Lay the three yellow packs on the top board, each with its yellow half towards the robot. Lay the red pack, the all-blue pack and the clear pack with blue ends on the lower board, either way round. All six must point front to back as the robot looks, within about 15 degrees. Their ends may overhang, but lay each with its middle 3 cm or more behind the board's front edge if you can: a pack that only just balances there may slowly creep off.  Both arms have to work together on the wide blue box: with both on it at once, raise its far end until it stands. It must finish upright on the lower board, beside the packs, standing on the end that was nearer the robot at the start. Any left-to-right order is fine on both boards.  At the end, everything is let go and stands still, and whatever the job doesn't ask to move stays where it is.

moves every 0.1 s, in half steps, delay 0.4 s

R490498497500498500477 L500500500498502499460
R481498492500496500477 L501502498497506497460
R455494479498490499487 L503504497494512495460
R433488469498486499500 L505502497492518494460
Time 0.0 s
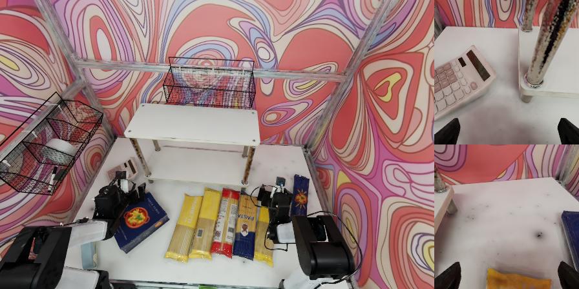C547 R573695370516534593598502482093 L416692368503540592600498498094

R446482474500488500500 L506498499494516495460
R448478476503490500500 L510492500495522496474
R446484472502492501500 L512484504497524495492
R435488466500490500500 L509478508497526495500
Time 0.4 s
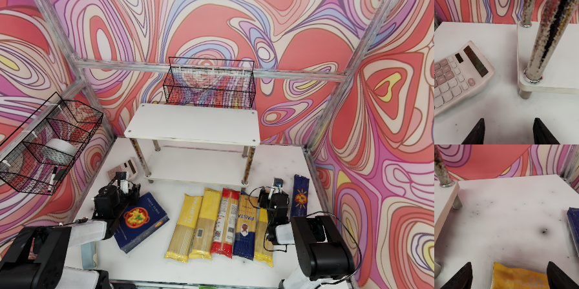C547 R569696368512535593599502486071 L416694367505543590600496496036

R426484464500488500500 L514476509497528495500
R434482464500490500500 L515478507497530495500
R436486464499490502500 L516480503497530495500
R436488464497490500500 L514484501494530495500
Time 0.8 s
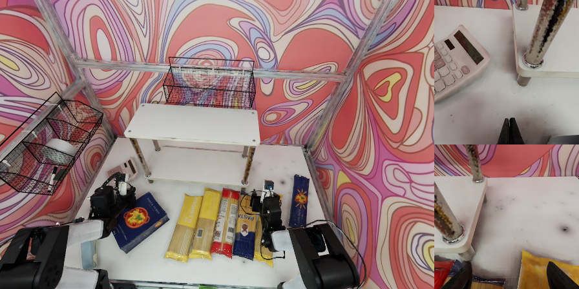C547 R557694364503535593600501496071 L416698365513550586599492490000

R436490464497492500500 L516486500494532495500
R438490462497492500500 L516488500493532497500
R438488465498492499500 L515494497491532495500
R438484468498492499500 L515500494488532496500
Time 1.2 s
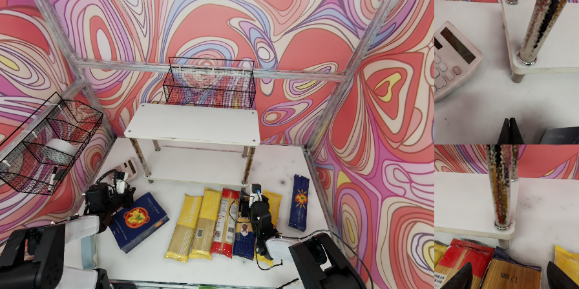C547 R543691359493535593600501507071 L416697365524553582597487480000

R437480472500492500500 L515502494488530496500
R432474476502492501500 L513500493487530497500
R430468479503492503500 L515500491487532497500
R428468481505492504500 L512500492487530497500
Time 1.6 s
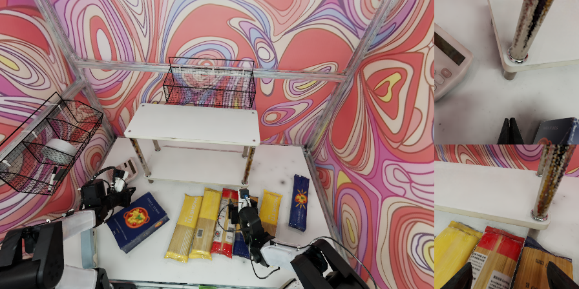C547 R530692352483538591598500518071 L417697364534556576594484469000

R428476481503492503500 L514502489487530497500
R427484482502492501500 L514504486484530497500
R429492483500492500500 L514502486484530497500
R426494484500490500500 L511500486484530497500
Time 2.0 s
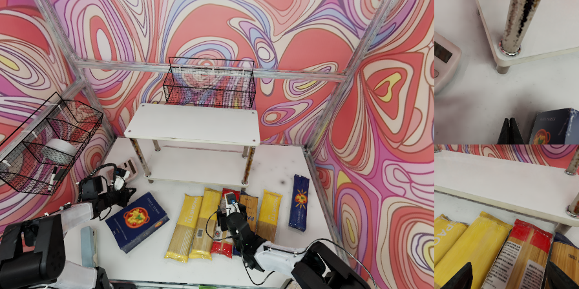C547 R517691346475540588596500528071 L417698364543561567590481460000

R423496484500490503500 L514502483486530499500
R422496486500490503500 L512502482484530497500
R419496486500488503500 L514502480484530497500
R419494486503488503500 L514502480484530497500
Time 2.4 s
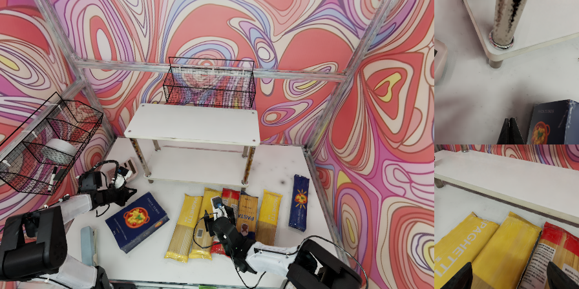C547 R504690342466541585593499537071 L417699363549566557585479452000

R419492486503488503500 L512500479484528497500
R416494483502486504500 L513500477484528497500
R413492484502486504500 L513500477484528497500
R413492484502486504500 L513502477484526500500
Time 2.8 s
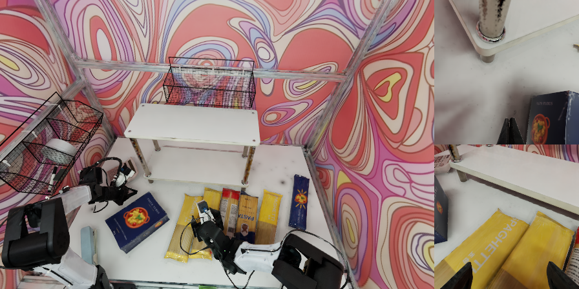C547 R491692337459542581589499546071 L418701363554571546579477443000

R408494480500484503500 L512502476483528502500
R410498478500482503500 L512504476483526502500
R415500478499482502500 L508504478483526505500
R440500485500488500500 L509504476485520503500
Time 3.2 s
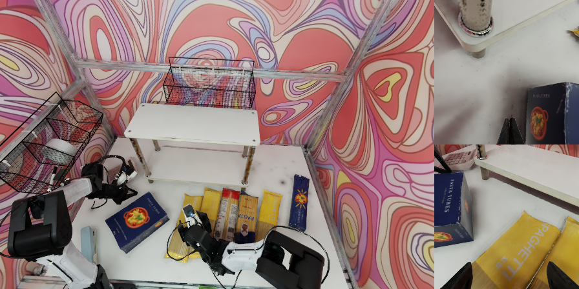C547 R478694334452543576584499554071 L418702362557575535572475436000

R449498487500490500500 L510502478485518503500
R453496488500490500500 L510502478486516501500
R452496489503490500500 L508502481487516503500
R458496489503490500500 L508502481489514501500
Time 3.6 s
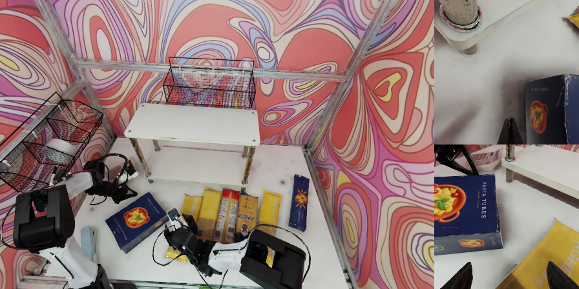C547 R465695330445543571579500561071 L417703361558577525566473430000

R464496491501492498500 L508500483489512501500
R467494494503492500500 L510498485490510500500
R473492496 L509496486491508498500
R475494495 L509496486491508498500
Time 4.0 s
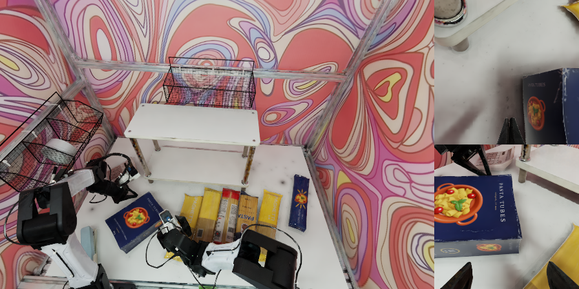C547 R459696329442544569576500565071 L418704360557580519562472427000

R474494494502494501500 L509498486491508498500
R469490493502494501500 L507498488490508500500
R471490495 L509498486490508500500
R477492497 L509496489491508498500
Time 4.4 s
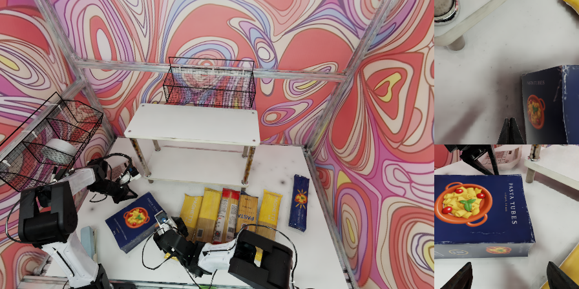C547 R456696328440544567574500567071 L418704359557581517561473425000

R484494497 L509496486491506498500
R488494498 L507496488493504497500
R488494498 L509496486493504497500
R487492500 L510496488493504497500
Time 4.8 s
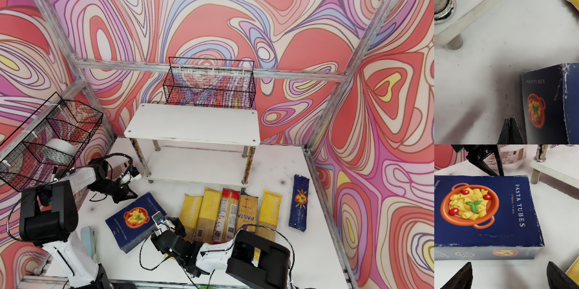C547 R453696327439544566573501568071 L418704359556581515559473424000

R487492500 L509496489493504497500
R487492500 L510496488493504497500
R487492500 L509496489493504497500
R487492500 L509496489493504497500
R490494500 L509496489493504497500
R494496498 L510496488493504497500
L509496489493504497500
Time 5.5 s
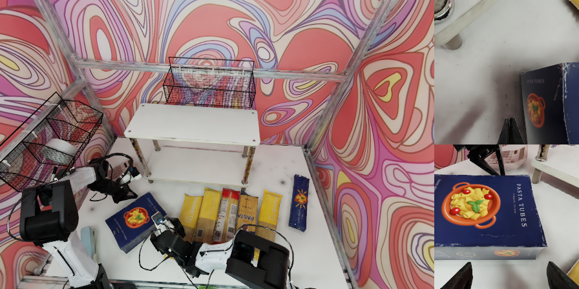C547 R453696327439544565573500568071 L418704359556582514559473424000

L509496489493504497500
L506496492494502498500
L506496492494502498500
L506496492494502498500
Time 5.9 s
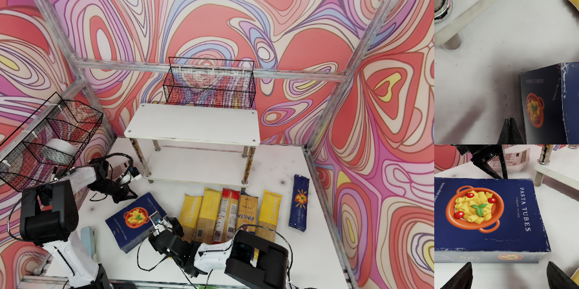C547 R451696327438544565572500569071 L418704359556582514559472424000

L506496492494502498500
L506496492494502498500
L505496494494502498500
L505496494494502498500
L503498493
L503498493
L503500493
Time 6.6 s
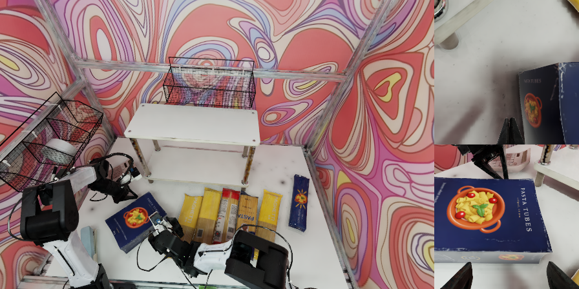C547 R451696326438543565572500569071 L418704359557581513558471424000

L503500493
L503500493
R497514503 L507498488495504496500
R495528503 L509496482494506495500
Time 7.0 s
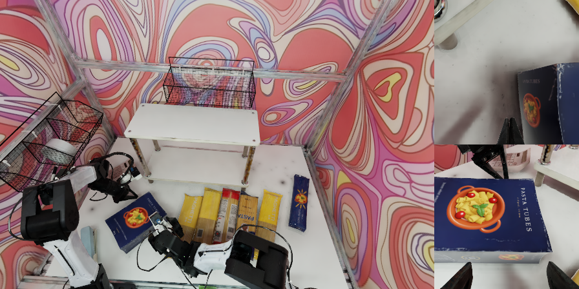C547 R451696326438544565572500569071 L418704359557581512558471424000

R487546510 L518498471489510488500
R479550516 L526498462486512486500
R473522524504502508500 L532498457481512482500
R472494529506504512500 L538496453481512479500
R470458530509504520500 L542490449476508476500
R475442534511504524500 L544486446473506476500
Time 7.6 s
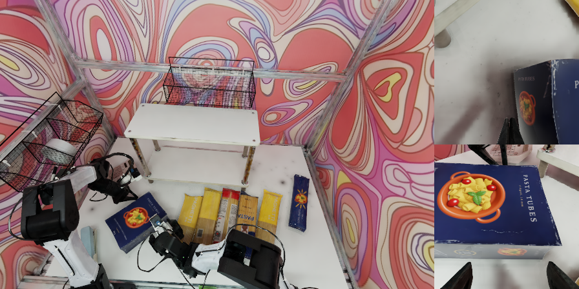C547 R451703327439547565572498569071 L419704357558581509556468423000

R487434538512502523500 L544478448476498476500
R488416547517498527500 L550470445473492473500
R493398559524488524500 L552462452475482470500
R500382570530478524500 L556452460480474468500
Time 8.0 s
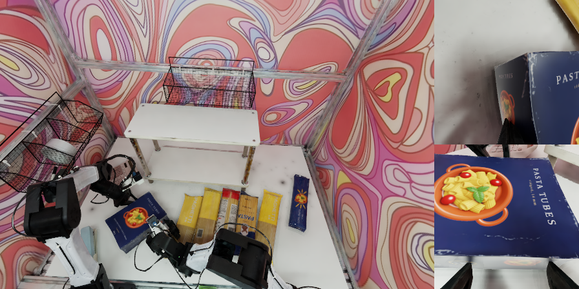C547 R447706328439545565572498569071 L421705352561579501551461423000

R508372576534468522500 L560444464482466465500
R512362577536462522500 L566438469483462461500
R501364560535472526500 L564444462480472461500
R497358554537470527500 L565444465481474459500
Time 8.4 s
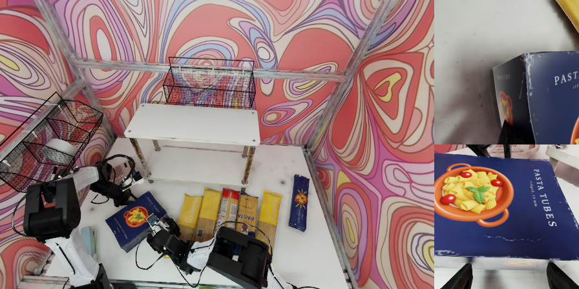C547 R447706330437545563569495572071 L421705353561579503553463424000

R494354549541466526500 L566446466483474458500
R490358541537472527500 L564450462483480461500
R492354542540468527500 L566440469489480460500
R490352541542466524500 L568438473493478458500
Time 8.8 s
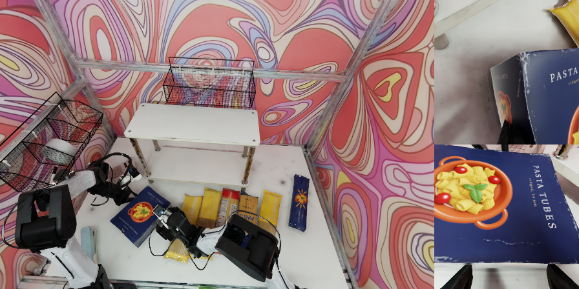C547 R452705339430547554556488582071 L422702356560578517564465431000

R485358534538470526500 L565446470491484460500
R485354537544468522500 L566438476497484459500
R476358527538474526500 L562448478495492462500
R479352529544466522500 L562442481500490462500
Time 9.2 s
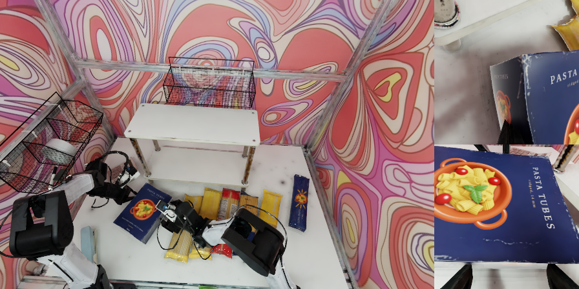C547 R454702344425546548544481588071 L422699357560576525571464440000

R475358521538472526500 L562446481501496464500
R478352524545466524500 L565440480506492464500
R475358515541472526500 L562444481505498465500
R478354518546466522500 L561440482508496465500
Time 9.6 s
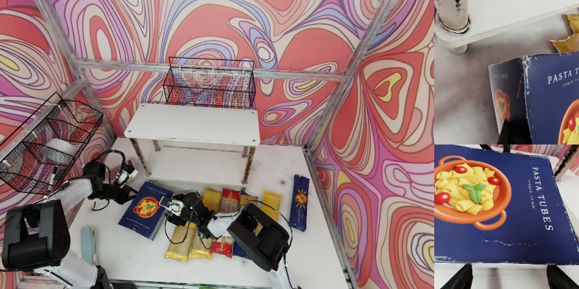C547 R457700348422545543533473590071 L424696357559574533577462448000

R473358511542472524500 L559446484506500467500
R476354511549466522500 L561440485512498466500
R478350511556464517500 L564432488518498468500
R475356505550466520500 L560438487517502470500
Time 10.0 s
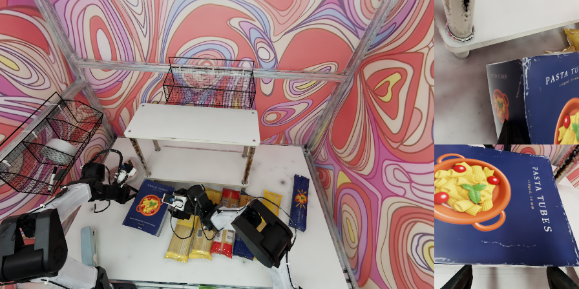C547 R459697352419545539524465591071 L425692357558571540580461454000

R473354496555468518500 L558436485518504471500
R468352482560468518500 L555438483520504472500
R465360477552470519500 L552446483519508474500
R465360461556476517500 L550440471522512476500
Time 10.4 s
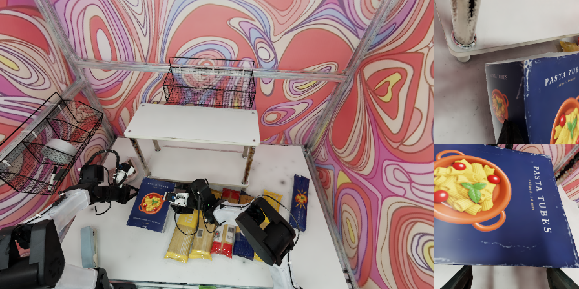C547 R461694356418544537515454588071 L426689357556568547582460460000

R464364443560480518500 L547440458523514478500
R463372421567486516500 L543440440526516477500
R461382427556484520500 L543446450523516478500
R462392423557486518500 L538450446523518478500
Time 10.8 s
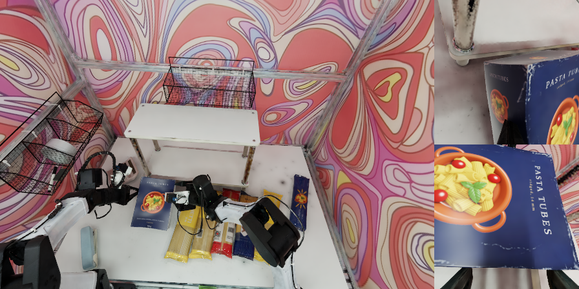C547 R462689358418542538506441580071 L428685355555564554583459463000

R465410415560486515500 L542454436524520476500
R468420400567486513500 L540456419527522476500
R470436394568484511500 L542464410529524474500
R472454392568482508500 L540476409526524475500
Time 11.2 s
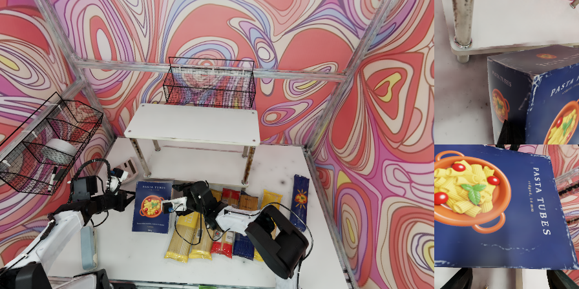C547 R461683352420538546502425566071 L427682349553560560585463462000

R474468392565482506500 L543488409524524476500
R474482392564482503500 L541496407522524476500
R475494395557480503500 L542504410519524477500
R475502400553480502500 L542508413515526476500
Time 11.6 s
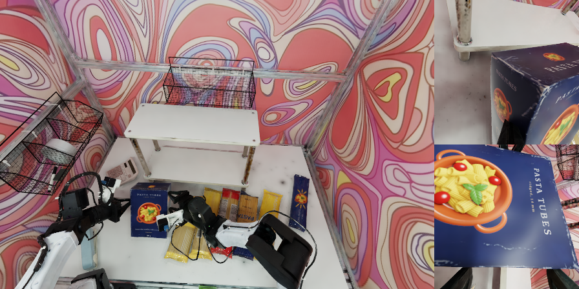C547 R460679343421526556501409543071 L426679340552552567585466460000

R479506406537482499500 L543508419510524478500
R482508414524482499500 L540504425506522477500
R490510436510486498500 L537504442504518483500
R497512456504490498500 L531502458504514485500
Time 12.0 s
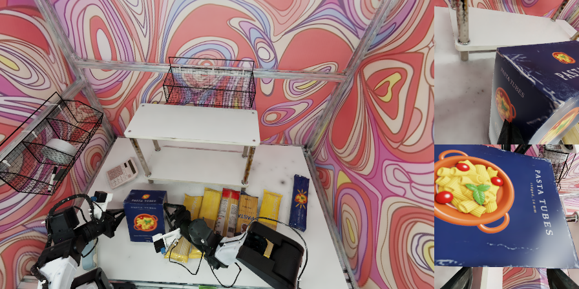C547 R459677332421509561500401513071 L424678330552542574585471456000

R513512474494490501500 L516498477503512490500
R530514485489490504500 L499498492503508493500
R547516489475482508500 L477494510503504493500
R559510491466476516500 L460486524508500499500
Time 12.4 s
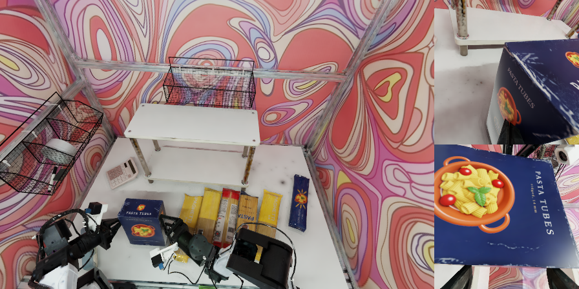C547 R458677324421502561498400500071 L423680323553540575585473455000

R552498496458472523500 L452476541515492510500
R533492491455466528500 L454472550519486518500
R512496482452462528500 L456472557517478524500
R508504478450460524500 L455480562511472524500
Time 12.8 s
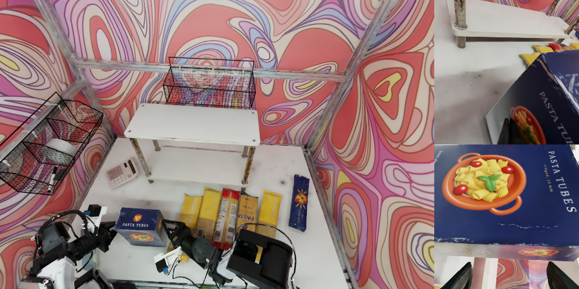C547 R462683322418507557495400506071 L421683323554541573584468456000

R505512475448460520500 L453490565506464521500
R505518478443460516500 L447496565502460520500
R502526478444460512500 L446496564502456520500
R499526482447464508500 L444492560502458520500
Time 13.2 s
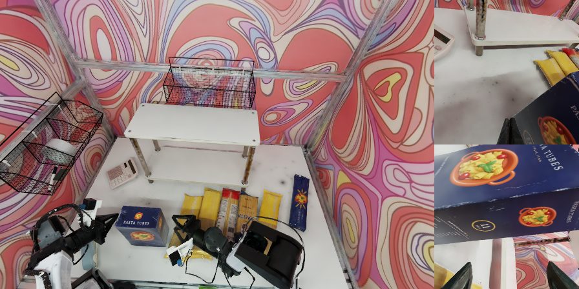C547 R467684324412510547503403525071 L415680329547542578588476459000

R499520482454468506500 L448490551505464517500
R501518480461472504500 L451486545506468515500
R502516481465476502500 L457478540509472515500
R504518483469480500500 L464472538511476514500
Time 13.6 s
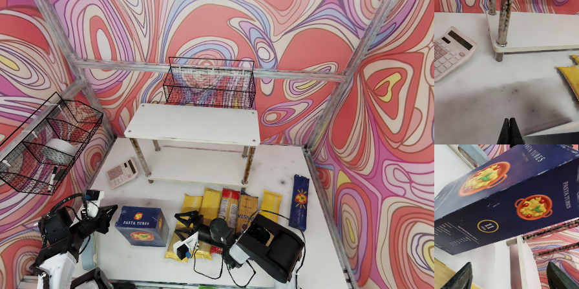C547 R468686324406512531504412547071 L412681337532547582595485471000

R506516487470484499500 L467464538514480514500
R506516487473486499500 L468462536514480514500
R506512489477488500500 L472460531515486510500
R506514489478488498500 L475456531517486511500
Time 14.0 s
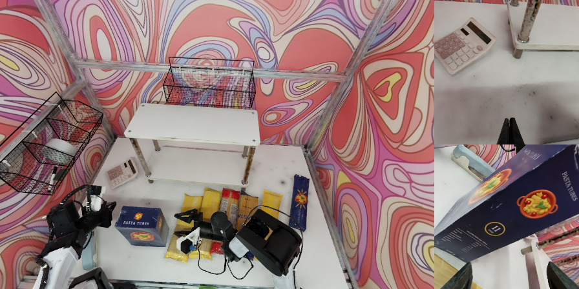C547 R467688324403513518500420560071 L407684341520554582598489484000

R508514491477488500500 L475456534517486511500
R508514493480490499500 L478456534517488511500
R509512492441498503500 L480454531517490508500
R508510491400506506500 L481454526518492507500
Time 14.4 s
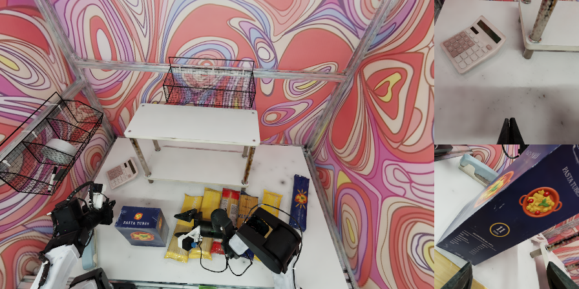C547 R467689323402514513497425566071 L405685343512556582599493490000

R508506491366512510500 L484454523519494505500
R506506492349516512500 L488456521519496505500
R506504492384510509500 L489458520517496504500
R505504494424506505500 L489458520517496504500
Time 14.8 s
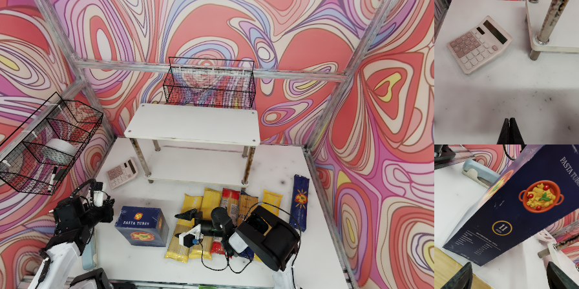C547 R467691323402515509497435576071 L404685344508557582600495493000

R505504494456500503500 L489458520517496504500
R507504495473498501500 L489458520517496504500
R507504495483498502500 L489458520517496504500
R508504493487498500500 L489458520517496504500
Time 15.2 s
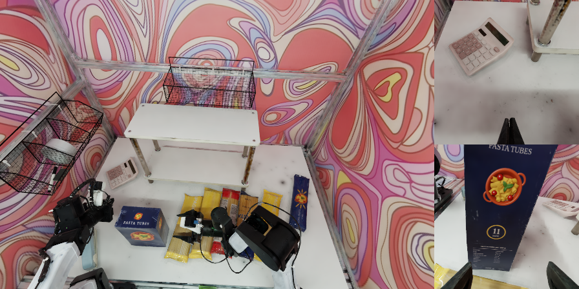C547 R467691323401515508506485599071 L404685345508556582600496494000

R507504495490498500500 L491462518515496504500
R508502493493498499500 L491468514512498504500
R507502495493498499500 L497480507507498503500
R507502495493498499500 L497490503
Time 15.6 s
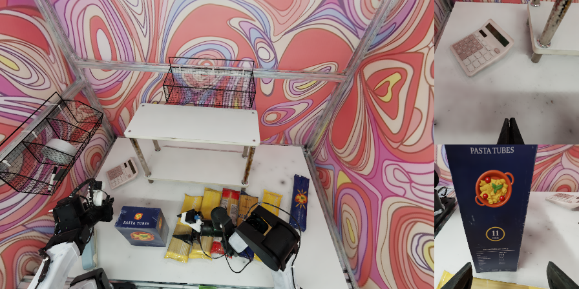C547 R467691323401514508508497600071 L403684345507555583600496494000

R507502495493498499500 L499492502
R507502495493498499500 L500494500
R507502495494498501500 L502494501
R507500495494496501500 L502494501
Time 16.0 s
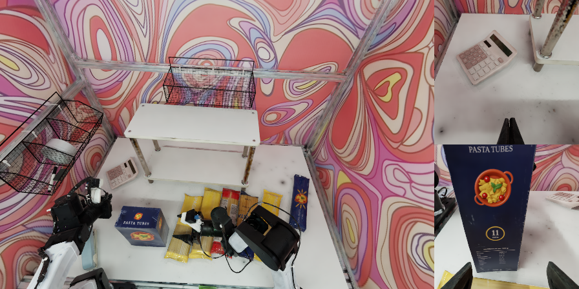C547 R467691323401515508508498600071 L402681347505552586600498495000

R507500495 L502494501
R507500495 L500494500
R507500495 L500494500
R507500495 L502494501
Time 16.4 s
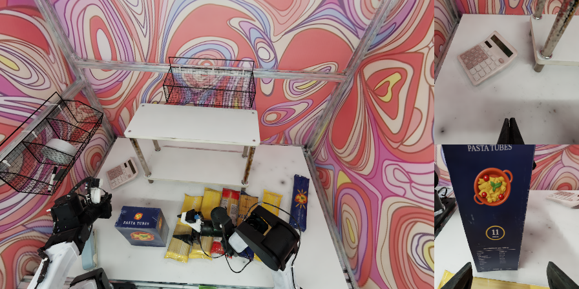C547 R467692323401515508508498600071 L402680347505551586600498496000

R505500497 L502494501
R504500495 L502494501
R504500495 L502494501
R504502495 L502494501
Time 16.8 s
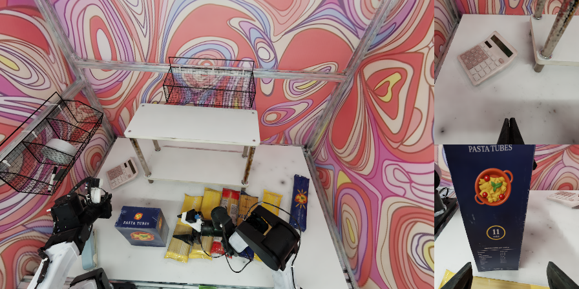C547 R468691323401515507507499600071 L402680347505551586600498496000

R504500495 L500496500
R504500495 L499496502
R504502495
R504502495
R504500495
R500500490496500502524
